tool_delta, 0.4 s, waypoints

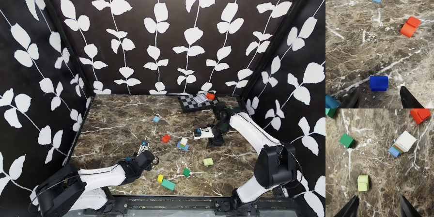R 238 751 396, -33 94 -6, -11 2 99, 60. L -81 841 354, 16 71 69, 98 -1 -22, 58. Camera 898, 1 77 64, 100 -1 0

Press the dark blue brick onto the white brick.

R500500500500500500501 L486501532500500501499
